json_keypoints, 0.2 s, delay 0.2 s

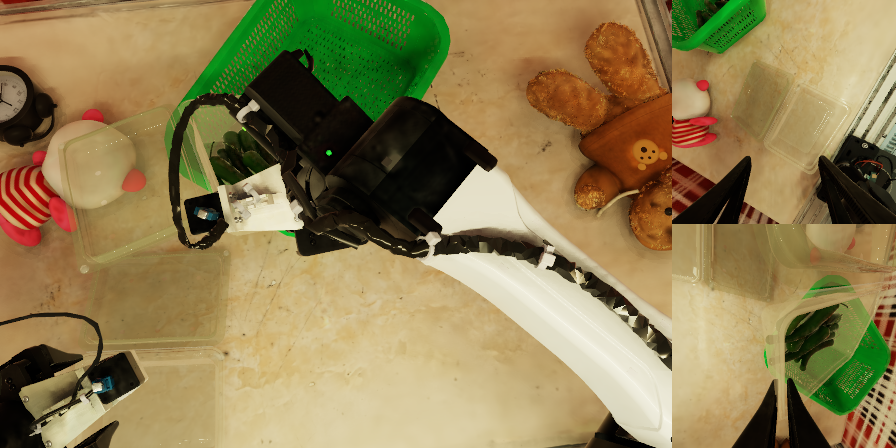R 333 20 209, 24 27 -93, 96 8 27, 12. L 168 248 185, 29 -25 -92, -90 -40 -18, 72. Camera 152 4 749, 27 -3 -96, -12 -99 0
{"right": {"points": [304.2, -11.9, 320.5, 317.7, 19.0, 204.2, 348.6, 21.5, 213.0]}, "left": {"points": [133.0, 277.4, 295.8, 126.8, 229.5, 176.8, 209.3, 265.8, 193.2]}}

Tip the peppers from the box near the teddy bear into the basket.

{"right": {"points": [322.7, -1.1, 314.4, 330.6, 39.8, 201.0, 357.7, 42.4, 207.3]}, "left": {"points": [133.0, 277.4, 295.9, 126.8, 229.4, 176.9, 209.4, 265.8, 193.3]}}
